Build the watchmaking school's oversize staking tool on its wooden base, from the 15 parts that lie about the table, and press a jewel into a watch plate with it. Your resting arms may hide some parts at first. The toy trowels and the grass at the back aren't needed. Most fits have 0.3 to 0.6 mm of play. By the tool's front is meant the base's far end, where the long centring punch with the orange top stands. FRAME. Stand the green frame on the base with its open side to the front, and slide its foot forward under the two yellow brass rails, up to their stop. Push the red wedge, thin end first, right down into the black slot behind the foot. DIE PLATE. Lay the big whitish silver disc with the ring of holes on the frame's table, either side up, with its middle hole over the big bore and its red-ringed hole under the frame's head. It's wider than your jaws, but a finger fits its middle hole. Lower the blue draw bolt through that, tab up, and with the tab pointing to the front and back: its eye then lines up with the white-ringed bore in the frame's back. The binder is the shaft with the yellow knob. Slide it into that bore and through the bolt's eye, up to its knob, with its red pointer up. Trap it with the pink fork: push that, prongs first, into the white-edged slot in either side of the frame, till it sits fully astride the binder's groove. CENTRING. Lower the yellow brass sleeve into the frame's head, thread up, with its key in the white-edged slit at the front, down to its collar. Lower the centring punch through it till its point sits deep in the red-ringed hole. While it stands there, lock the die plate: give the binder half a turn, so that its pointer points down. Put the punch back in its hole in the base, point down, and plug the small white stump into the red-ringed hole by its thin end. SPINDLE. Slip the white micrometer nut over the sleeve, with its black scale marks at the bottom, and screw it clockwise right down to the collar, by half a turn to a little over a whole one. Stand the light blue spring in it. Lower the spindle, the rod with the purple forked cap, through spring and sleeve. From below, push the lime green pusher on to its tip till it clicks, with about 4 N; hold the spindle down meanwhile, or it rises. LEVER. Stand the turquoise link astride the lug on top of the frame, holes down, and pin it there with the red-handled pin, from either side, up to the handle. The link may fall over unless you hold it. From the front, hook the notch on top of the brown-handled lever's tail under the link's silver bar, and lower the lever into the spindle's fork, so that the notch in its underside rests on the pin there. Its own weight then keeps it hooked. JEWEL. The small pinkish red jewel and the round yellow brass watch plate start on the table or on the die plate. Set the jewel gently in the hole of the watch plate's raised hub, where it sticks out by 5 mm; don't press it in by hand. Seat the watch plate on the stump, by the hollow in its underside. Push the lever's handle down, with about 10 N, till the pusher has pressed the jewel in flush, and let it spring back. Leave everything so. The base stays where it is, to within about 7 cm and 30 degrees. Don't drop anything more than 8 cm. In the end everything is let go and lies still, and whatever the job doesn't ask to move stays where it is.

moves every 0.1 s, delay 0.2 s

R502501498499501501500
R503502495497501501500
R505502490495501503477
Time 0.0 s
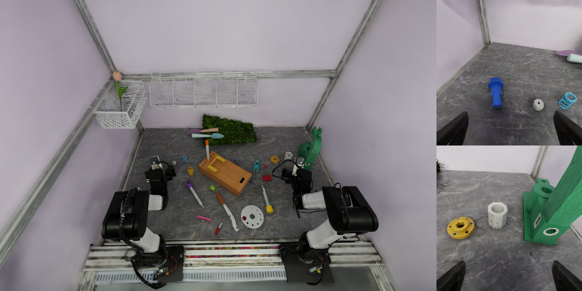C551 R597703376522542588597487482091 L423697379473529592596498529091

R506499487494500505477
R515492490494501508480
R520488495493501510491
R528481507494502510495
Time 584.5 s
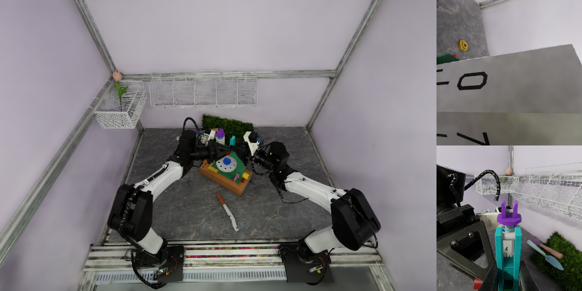C551 R513646369413500550550498587021 L512653369596516525519403486023

hold
hold
hold
hold
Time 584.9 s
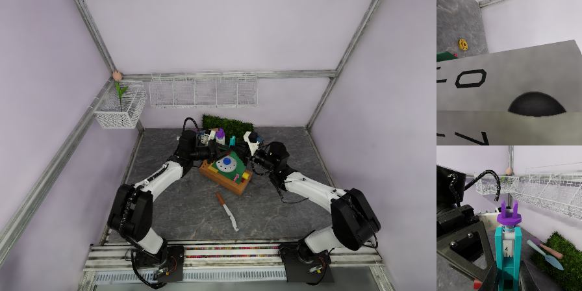C551 R513646369413500550550498587021 L512653369596516524519403486023

hold
L498501500
L496500500
L494500499
L491499497499499500500
L489499497
L487498496
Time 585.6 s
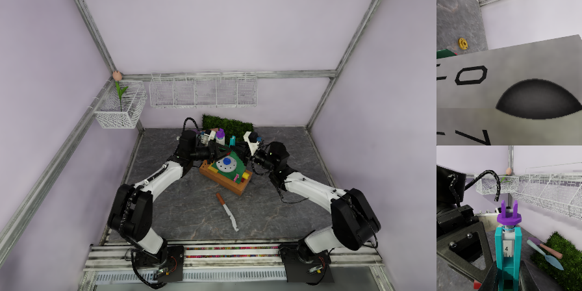C551 R513646369413500550550498587021 L512653368596516523519403486023

L487498495
L487498493
L482499491499501501500
L478501489497501501500
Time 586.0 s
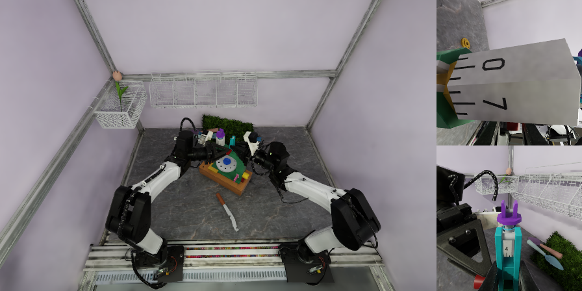C551 R513646369413500550550498587021 L508653368596516524520403488023

L470499488494499503509
L465499486491498505509
L466500486488496508514
L470501487487495510510
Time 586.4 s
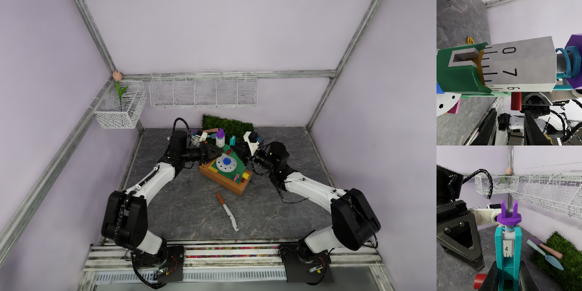C551 R513646369413500550550498587021 L500653366595520525522403493031

L481506486487494513510
L488513485487493516505
L495524484486492520500
L499531485487491522500
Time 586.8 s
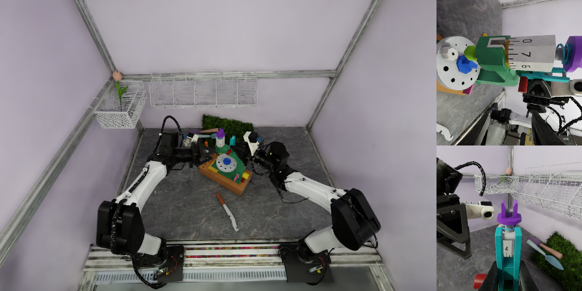C551 R513646369413500550550498587021 L493655363591533527532406506045

L502534484487491523500
L500535484487490523500
L498534486487489523500
L498533487487488523500
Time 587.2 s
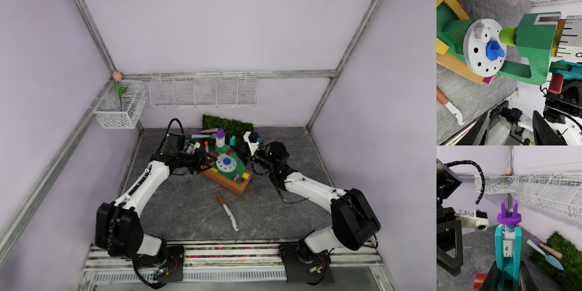C551 R513646369413500550550498587021 L495666358580554525551416520045

L498533487487488522500
L498534488486488522500
L498537489485487523500
L499540489485487524500
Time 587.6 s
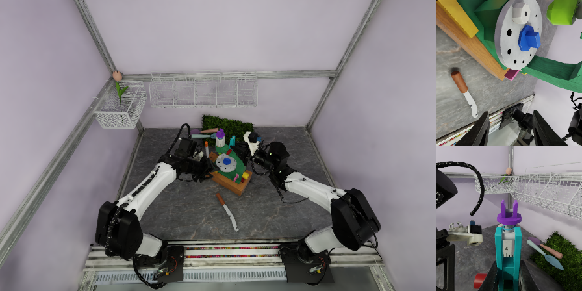C551 R513646369413500550550498587021 L498677351564574520567433533045

L498540488485487524500
L496538487486487524500
L494535487488487525500
L493534486490488527500
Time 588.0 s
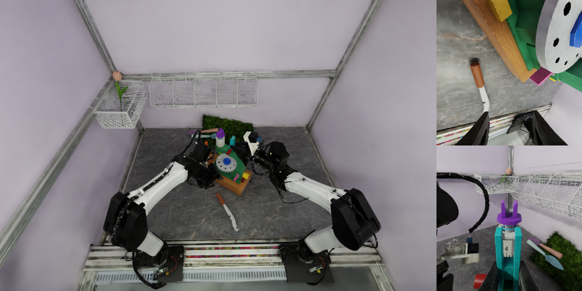C551 R513646369413500550550498587021 L500689346545588512577454545045

L492531485493491528500
L491528484495492528500
L492527487498494527500
L493525491500495524500
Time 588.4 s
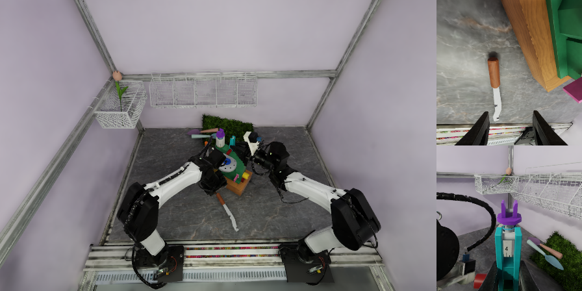C551 R513646369413500550550498587021 L502697341527596507583474549045

L494523495501495521500
L491516499501495515500
L491512501501495512500
L492510501500496510500
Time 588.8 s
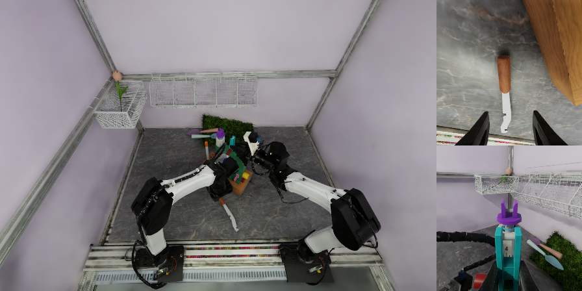C551 R513646369413500550550498587021 L504704338510599506586488549045

L495511500500497509500
L496513498499498508500
L495512498499498508500
L496511500499498508500
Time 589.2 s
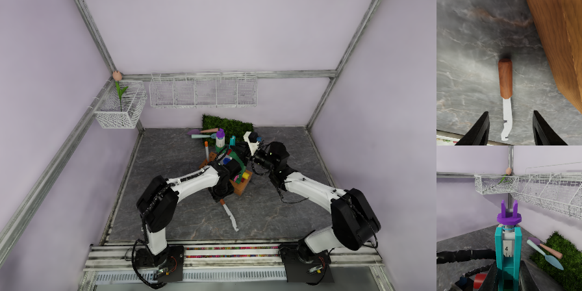C551 R513646369413500550550498587021 L504707338506600506587491549045

L497511500499498508500
L496509500500497507500
L493506499500497506500
L492504500500497506500
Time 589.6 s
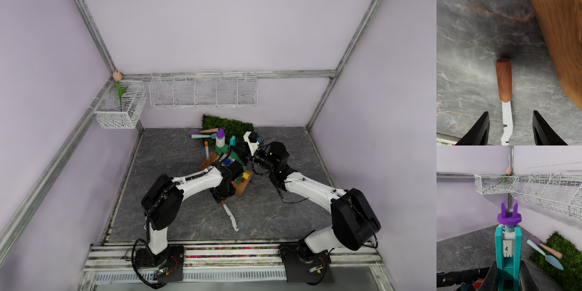C551 R513646369413500550550498587021 L505710338504600505588494548045

L492504500500497506500
L492504500500497506500
L492504500500497506500
L493503500500497505500
L494501499500498504500
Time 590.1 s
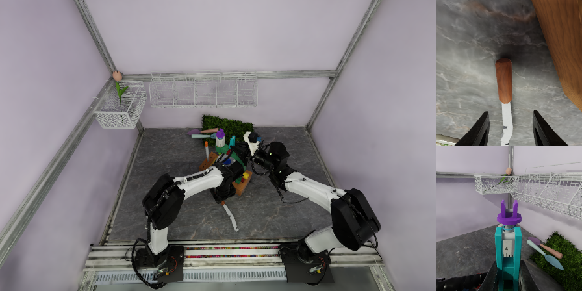C551 R513646369413500550550498587021 L504710338502600505587496549045

L496500499
hold
hold
hold
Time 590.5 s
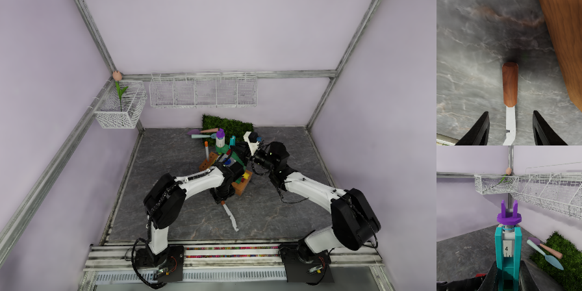C551 R513646369413500550550498587021 L503710338499600505586498551045

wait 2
L504504502501500498500
L506508503502500497500
L506515503502500497500
L505520502
L502523500
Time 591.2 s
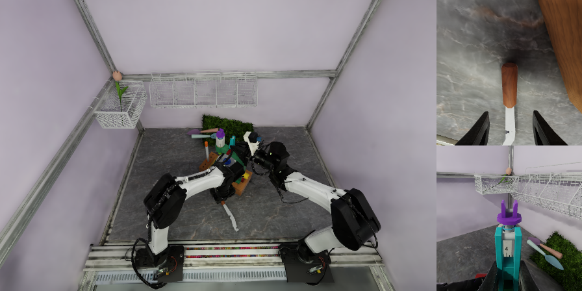C551 R513646369413500550550498587021 L504711339500600507586497551045

L500521500
L499517500500500499500
L498514500
L497513500499500500500
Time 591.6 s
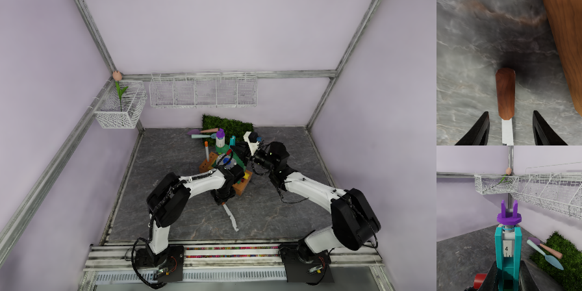C551 R513646369413500550550498587021 L504717339500600507586497551045

L496514498
L494514497498500501500
L495512496
L496509498
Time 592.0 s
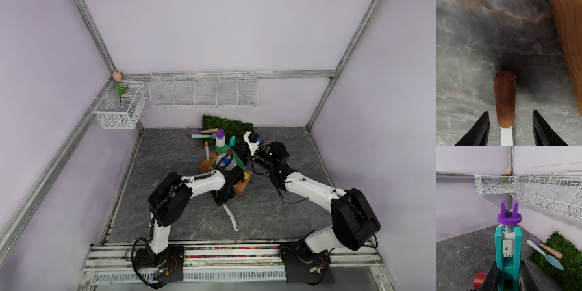C551 R513646369413500550550498587021 L504719338499600506586498551045

L497507498
L497506498
L497506498
L497506498
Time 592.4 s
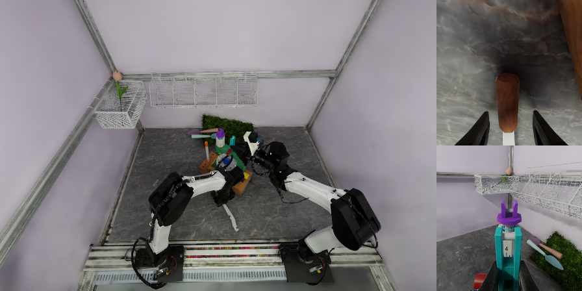C551 R513646369413500550550498587021 L504720338499600506586498551045

L497505498
L499503499
hold
hold
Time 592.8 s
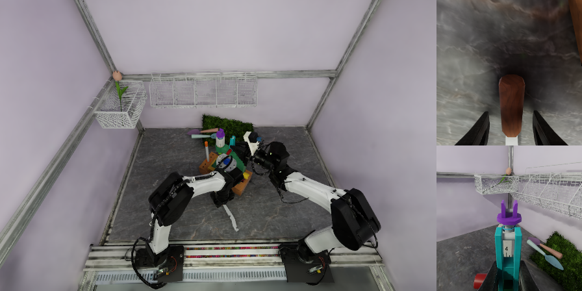C551 R513646369413500550550498587021 L503721338498600505586499551045

hold
hold
L499500500500500500460
L499500499500500500460
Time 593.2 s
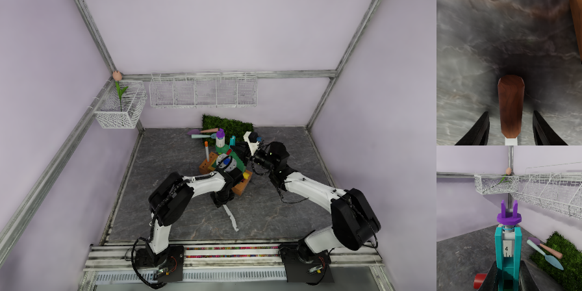C551 R513646369413500550550498587021 L504721338499600505586498551034

L500500499500500500477
L499499499500500501481
L499499499500500501481
L499499500500500500481
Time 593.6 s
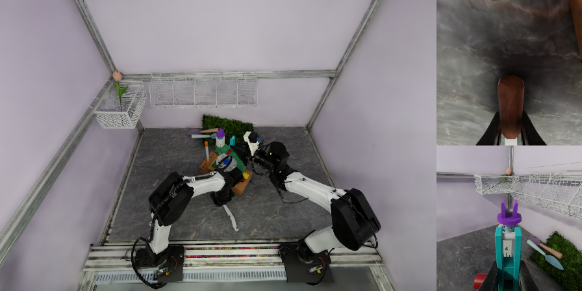C551 R513646369413500550550498587021 L504721338499600505586498551019

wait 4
L497492496499501502490
L494485492497501504490
L491468492500501503490
L491450495503501501490
L492432499510502496490
L491421502514502493490
L489419503516503492490
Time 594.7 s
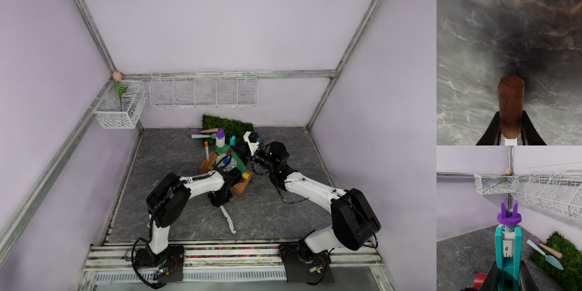C551 R513646369413500550550498587021 L500713335496600504586501550019

L489423503517503493490
L490426510518504492490
L491426515520504491490
L492425523522504490490
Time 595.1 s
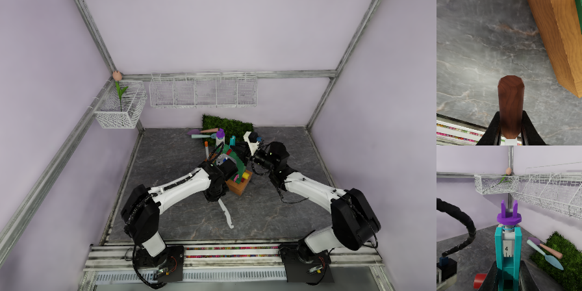C551 R513646369413500550550498587021 L496688336507598521587484546019

L493424528523504489490
L493423534525504488490
L494423536526504487490
L495421536527505487490
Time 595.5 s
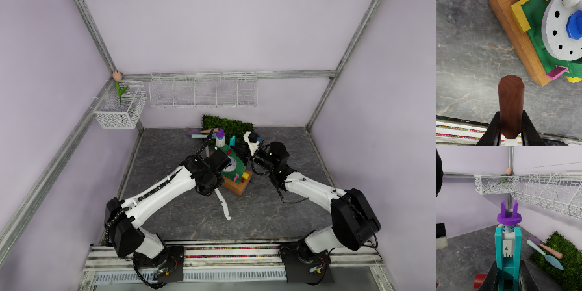C551 R513646369413500550550498587021 L493668343517591538586467539020

L498418537528505485490
L500414538529505484490
L504433527523505487490
L505430526524506486490
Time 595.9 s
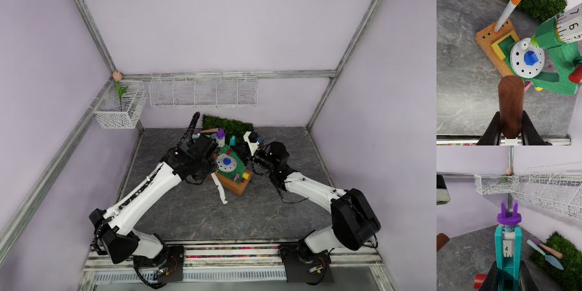C551 R513646369413500550550498587021 L490650353526579555583453529020

L504426526525506485490
L501412532529506482490
L503424525525505485490
L504422523526506485490
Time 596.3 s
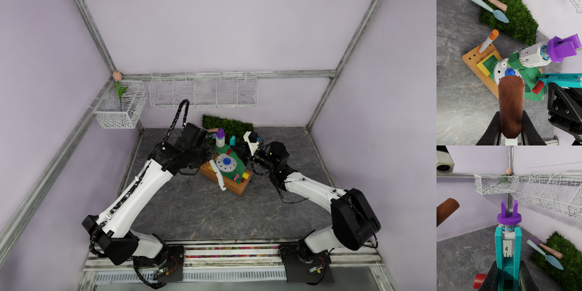C551 R513646369413500550550498587021 L488636361534567566579442519020

L504420524526507485490
L503430520523505486490
L503422524526505485490
L504419526528506485490
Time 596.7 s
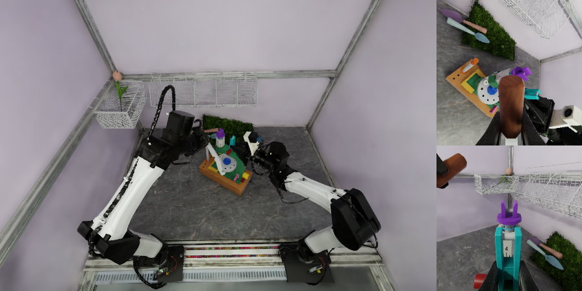C551 R513646369413500550550498587021 L486621367541553574573432508020

L503429522525505487490
L504426524528505486490
L505425525531506486490
L505431530533505485490
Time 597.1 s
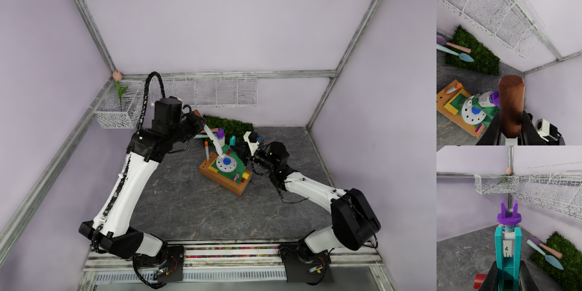C551 R513646369413500550550498587021 L485609374546538580567426496020

L506439531534504485490
L509456527532504486490
L510466524530504488490
L507462514526504489490
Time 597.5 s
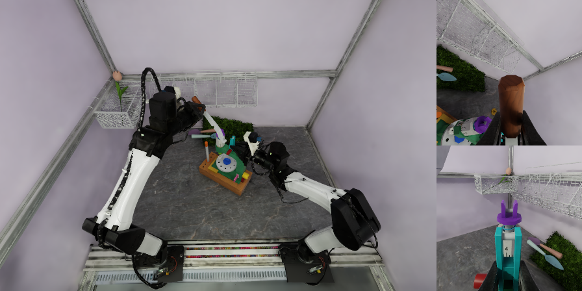C551 R513646369413500550550498587021 L486606385550520584560422483020

L505458507524503491490
L504459503521503492490
L504470502516502493490
L503476501513502494490
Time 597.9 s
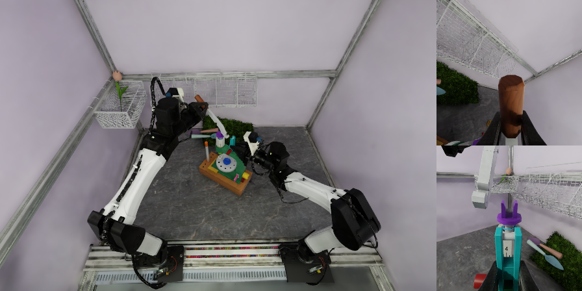C551 R513646369413500550550498587021 L487606389551509585557422474020

L502476501512502495490
L502475501512502495490
L502476501511502495490
L502478502511502495490
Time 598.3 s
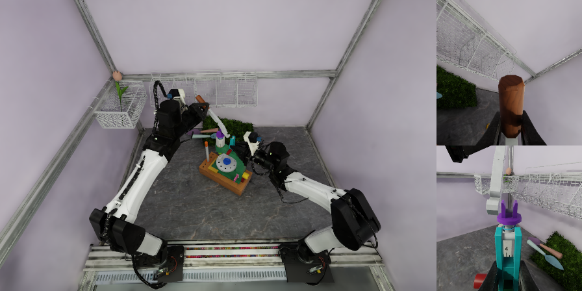C551 R513646369413500550550498587021 L487608390552508585557422473020

L503480502510502495490
L502479501510502495490
L502476500510502495490
L502473499510502495490
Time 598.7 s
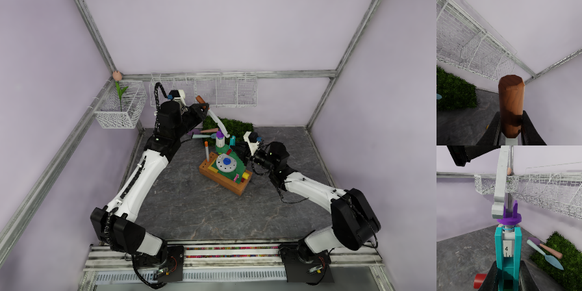C551 R513646369413500550550498587021 L488610391552508585556422473020

L502472498511501495490
L502472498510501495490
L502473499510501495490
L502475498509501496490
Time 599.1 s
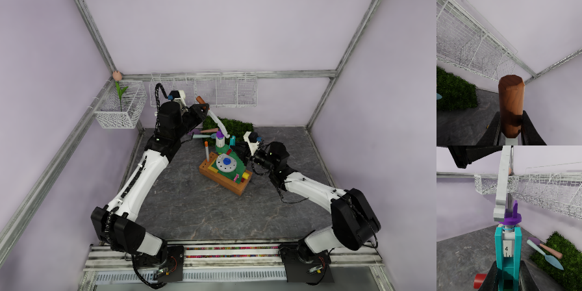C551 R513646369413500550550498587021 L487610391552507585556422472020

L502478498508501496490
L502482498506501497490
L501487498505501498490
L501491498
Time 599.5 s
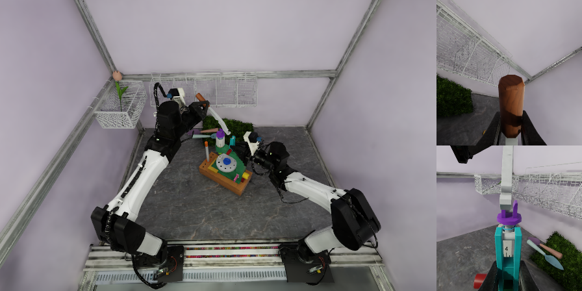C551 R513646369413500550550498587021 L488605391552500585554422467020

L501494499
L500497499
hold
hold
